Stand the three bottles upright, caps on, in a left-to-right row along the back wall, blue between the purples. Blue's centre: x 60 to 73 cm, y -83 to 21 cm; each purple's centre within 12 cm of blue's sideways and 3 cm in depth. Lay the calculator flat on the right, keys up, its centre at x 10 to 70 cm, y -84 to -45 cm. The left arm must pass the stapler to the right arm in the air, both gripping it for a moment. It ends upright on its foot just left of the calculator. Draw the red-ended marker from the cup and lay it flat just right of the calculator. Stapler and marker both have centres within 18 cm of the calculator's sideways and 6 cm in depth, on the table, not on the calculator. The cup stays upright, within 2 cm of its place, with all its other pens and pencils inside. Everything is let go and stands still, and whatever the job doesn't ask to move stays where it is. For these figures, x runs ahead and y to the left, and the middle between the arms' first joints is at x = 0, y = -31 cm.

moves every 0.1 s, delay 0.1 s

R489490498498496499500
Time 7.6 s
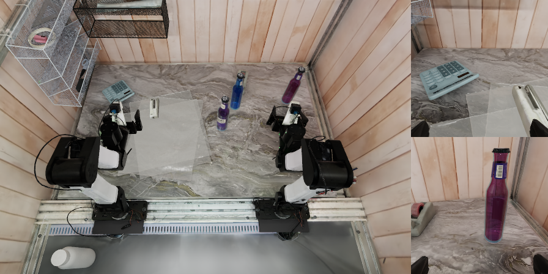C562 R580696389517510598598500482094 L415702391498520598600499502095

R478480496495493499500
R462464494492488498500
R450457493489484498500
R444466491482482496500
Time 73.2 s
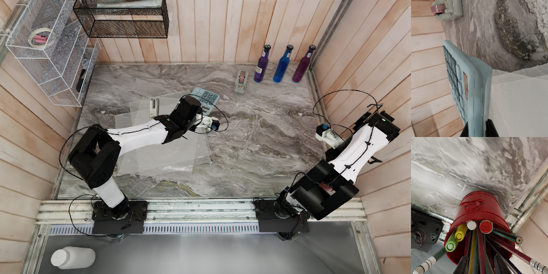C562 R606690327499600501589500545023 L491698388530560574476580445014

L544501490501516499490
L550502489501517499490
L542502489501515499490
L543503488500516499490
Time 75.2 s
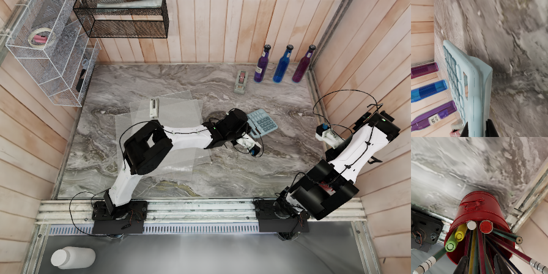C562 R606690327499600501589500545023 L544711373566561545449580467014

L514517493501507498490
L512513494501506498490
L511513493500506498490
L509513492500506499490
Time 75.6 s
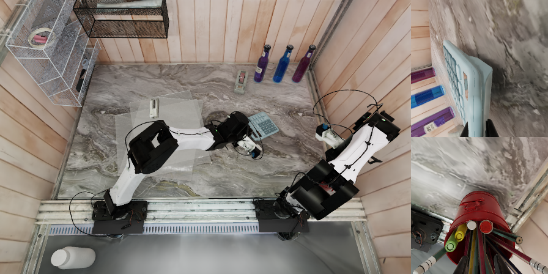C562 R606690327499600501589500545023 L546716373567560544449580468014

L508515492499506499490
L507517492499506500490
L506519491499506500490
L505519491499505501490
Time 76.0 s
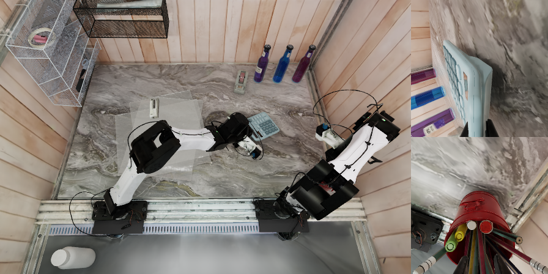C562 R606690327499600501589500545023 L547717374568559544450581469014

L505518491499505501490
L504515490499505501490
L504513490499505501490
L503512490499505501490
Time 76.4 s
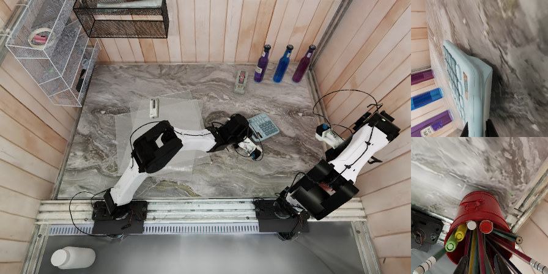C562 R606690327499600501589500545023 L548719374568558544450581469014

L503512491498505501490
L503512491498505501490
L503512491498505501490
L502511491498505501490
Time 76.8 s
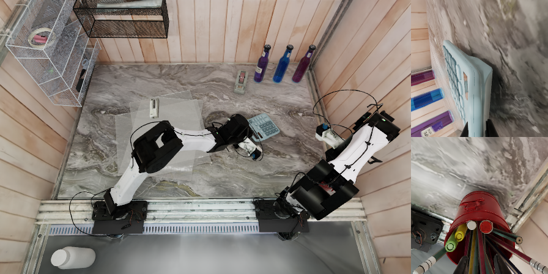C562 R606690327499600501589500545023 L548720373569558544450581470014

L502508493499504501490
L501504496
L501504497
L500503498
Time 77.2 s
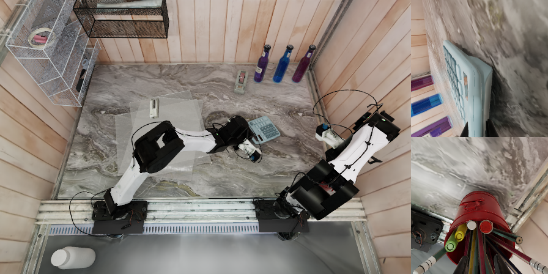C562 R606690327499600501589500545023 L549721372570559541449581471014

L499503499
L498503499
L498503499
L498503499
L498503499
L498503499
L498503499
L499503499
L499502499
L499502499
L499503499
L499502499
L499502499
L499502499
L499502499499499501534
L499502499499500501534
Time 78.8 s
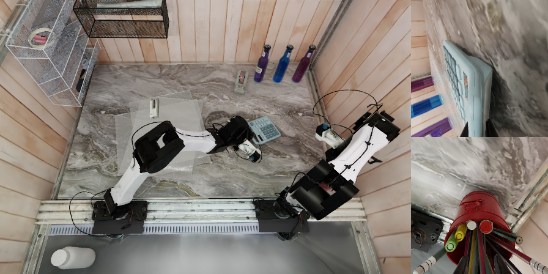C562 R606690327499600501589500545023 L549721372570558541449581471017

L499501500499499501526
L499499502
L500498503
L500497504
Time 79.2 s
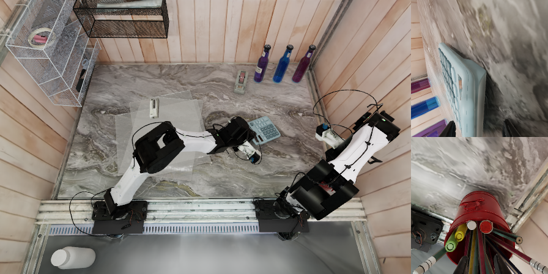C562 R606690327499600501589500545023 L548723370569560539447580470045

R500500500500502500500 L495492501501499499508
R500501501500503500500 L490487497501499499508
R501502501500504500500 L485482494501499499511
R501502501500505500500 L481476492501499499508
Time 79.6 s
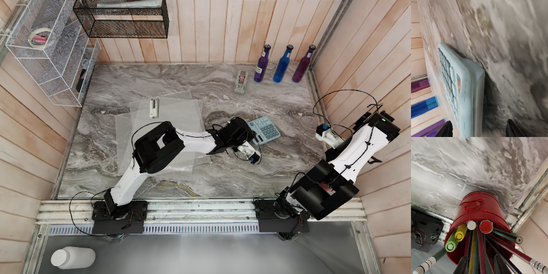C562 R606690327499600501590500544023 L547723370569560539448580470053

R501503502500506500500 L480472491501499499511
R501503503500506500500 L482468492502499498508
R502504503500506500500 L483464493502499497511
R502504503500506500500 L484464494502499497508
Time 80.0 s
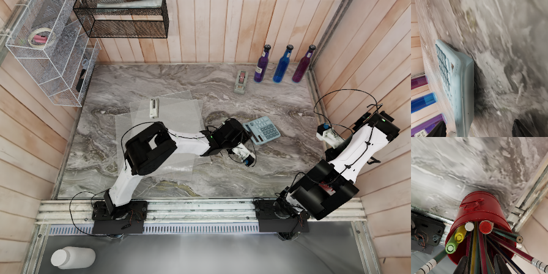C562 R606690327499600501592500540023 L541720366568562539446578469064

R502505504500505500500 L489470497502499497505
R502505504499505500500 L493478499502499497500
R502505504499505500500 L496484501
R502505504499506500500 L496487501
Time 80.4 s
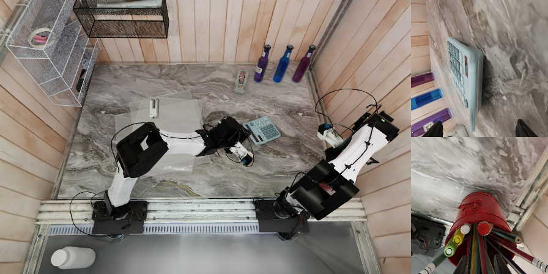C562 R607691327500600502593500536023 L539715365569561539447579470069

R502505504499506500500 L498485502
R502506504499506500500 L498484502502499498500
R502509503499504500500 L499485502
R502513503499504500500 L499488502
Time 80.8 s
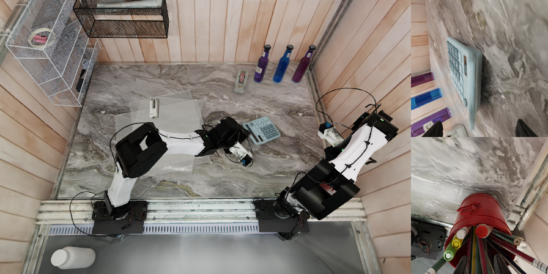C562 R607691328500600502595500531023 L538714365569561539447580470069

R502516503 L499495501
R503516503 L499501501
R503512504 L499503500
R504510504 L499503500
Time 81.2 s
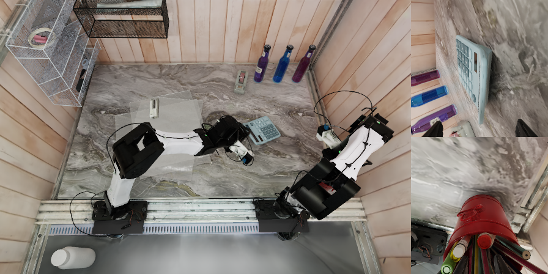C562 R606696327499600501596501529023 L538711365570559541449581471069

R504510504 L499503500
R503511503 L499503500
R502511503
R503511503
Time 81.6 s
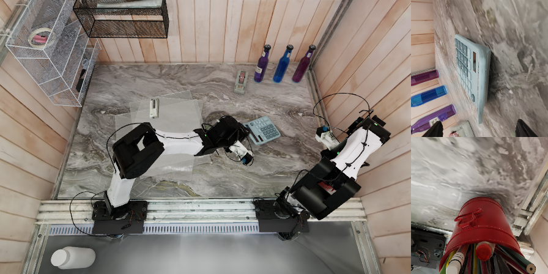C562 R607698327499600501596501529023 L538711365570559541449581471069

R503510503
R503507503
R502504503
R501503503
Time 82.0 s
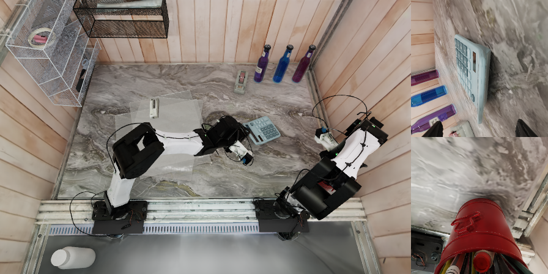C562 R607700328500600501596500529023 L538711365570559541449581471069

R501503503
R500503502
R500502502
hold
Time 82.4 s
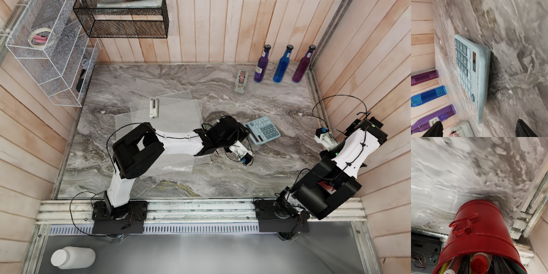C562 R607701328500600501596499528023 L538711365570559541449581471069

hold
hold
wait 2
R500500500501499501495
R500500500501500501495
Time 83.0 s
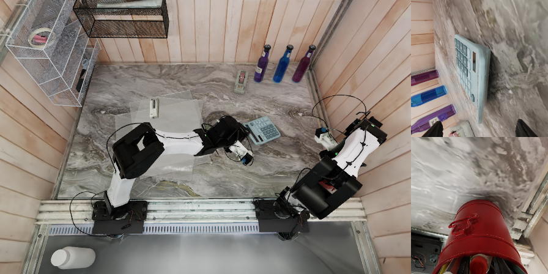C562 R607701328500600500596500528021 L538711365570559541449581471069

R500500500501500501495
R500500500501500500495
R500500500501500500495
R500499500501499500495
